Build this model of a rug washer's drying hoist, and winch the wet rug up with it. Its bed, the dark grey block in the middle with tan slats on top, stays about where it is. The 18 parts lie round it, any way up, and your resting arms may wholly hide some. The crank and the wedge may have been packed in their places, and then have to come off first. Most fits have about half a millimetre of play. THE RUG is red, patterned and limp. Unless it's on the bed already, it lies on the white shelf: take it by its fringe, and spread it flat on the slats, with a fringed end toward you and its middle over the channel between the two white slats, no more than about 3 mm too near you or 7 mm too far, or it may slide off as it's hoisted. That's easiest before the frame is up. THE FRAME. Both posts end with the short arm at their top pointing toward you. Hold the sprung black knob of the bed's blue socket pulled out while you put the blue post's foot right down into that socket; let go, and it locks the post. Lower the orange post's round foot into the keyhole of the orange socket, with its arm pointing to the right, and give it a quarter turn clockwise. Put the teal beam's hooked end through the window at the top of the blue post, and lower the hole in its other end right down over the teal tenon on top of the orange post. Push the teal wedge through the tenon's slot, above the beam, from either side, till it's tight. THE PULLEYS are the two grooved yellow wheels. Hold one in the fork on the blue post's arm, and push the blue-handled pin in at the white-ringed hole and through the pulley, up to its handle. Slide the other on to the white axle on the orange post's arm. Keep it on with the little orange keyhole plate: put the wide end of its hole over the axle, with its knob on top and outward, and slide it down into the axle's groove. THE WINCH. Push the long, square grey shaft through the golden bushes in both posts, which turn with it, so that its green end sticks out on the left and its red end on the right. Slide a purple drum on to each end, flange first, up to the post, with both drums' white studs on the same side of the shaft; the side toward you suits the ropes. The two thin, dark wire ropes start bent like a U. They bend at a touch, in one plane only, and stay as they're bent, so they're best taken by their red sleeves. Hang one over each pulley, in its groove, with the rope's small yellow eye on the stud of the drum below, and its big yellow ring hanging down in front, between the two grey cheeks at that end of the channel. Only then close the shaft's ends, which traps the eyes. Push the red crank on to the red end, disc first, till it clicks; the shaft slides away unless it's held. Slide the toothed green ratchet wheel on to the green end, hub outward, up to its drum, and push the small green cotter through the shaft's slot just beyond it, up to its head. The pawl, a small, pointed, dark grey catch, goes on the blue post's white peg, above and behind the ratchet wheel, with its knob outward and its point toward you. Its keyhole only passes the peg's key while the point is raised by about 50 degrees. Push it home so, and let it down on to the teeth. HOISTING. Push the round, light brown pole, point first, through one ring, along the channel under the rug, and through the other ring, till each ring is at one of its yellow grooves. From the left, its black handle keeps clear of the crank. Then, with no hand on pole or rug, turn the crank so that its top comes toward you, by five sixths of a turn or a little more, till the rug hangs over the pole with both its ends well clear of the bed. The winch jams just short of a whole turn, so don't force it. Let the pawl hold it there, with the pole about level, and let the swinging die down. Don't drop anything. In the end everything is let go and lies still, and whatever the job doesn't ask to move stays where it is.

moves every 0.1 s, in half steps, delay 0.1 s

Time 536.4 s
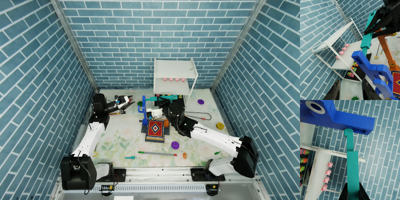C550 R516637373460511591476403501014 L479642368586507551539554426035

R498500494
R508498493
R514496493
R514496493
R513490489
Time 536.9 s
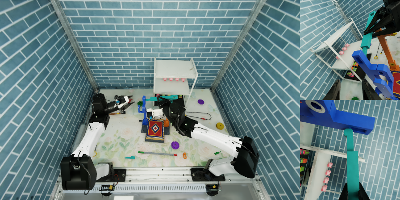C550 R516637373459511591476403501014 L479642368586507551539554426035

R511486487
R509478483500498502490
R505472482500498504490
R503474484
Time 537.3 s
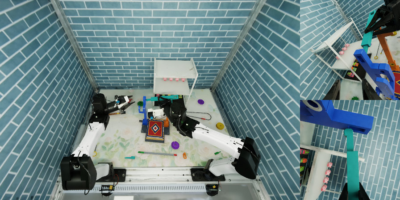C550 R517636372459510591476403500014 L479642368586507551539554426035

R503480486
R503480488
R503480488
R503478488
R503478488
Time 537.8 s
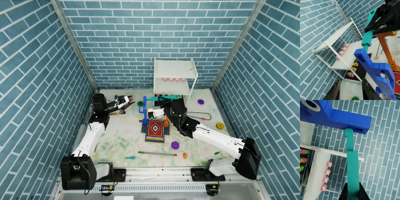C550 R517636372459511591476403500014 L479642368586507551539554426035

R503478490
R501482492
R500486498
R498492500
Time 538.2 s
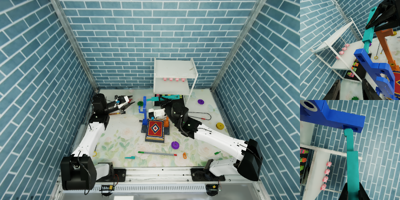C550 R518634371458510590477403500014 L479642368586507551539554426035

R498496500
hold
hold
hold
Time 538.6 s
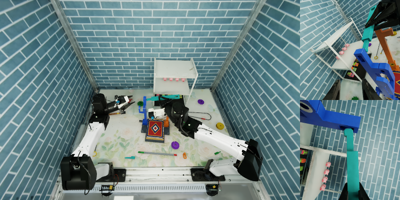C550 R517633370458510590478403500014 L479642368586507551539554426035

hold
R500502504
R500502506
R500502506
R500502506
R500502504
R500502504
R500502504
R498502504
R498502502
R498502502
R498504502
R498502502
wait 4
R500496502
R498496504
R498496504
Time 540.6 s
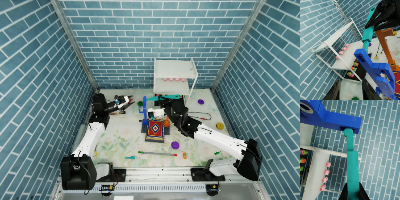C550 R517634371458510590477403500014 L479642368586507551539554426035

R498500504
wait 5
R502502502
hold
hold
hold
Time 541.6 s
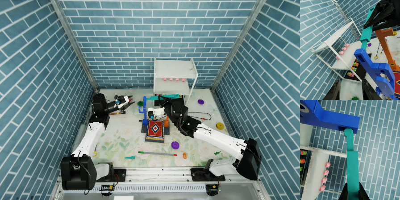C550 R517633371458510590478403500014 L479642368586507551539554426035

R500504500
R500504500
R500504500
R500504500
R500504500
R500504500
R500504500
R500504500
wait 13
R494506498
R490506499
R488506499
R484504497
R482500497
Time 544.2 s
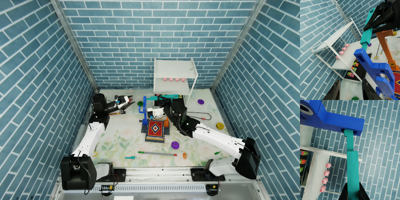C550 R516635372458510590477403501014 L479642368586507551539554426035

R484496497
R484494497
R482494497
R484496497
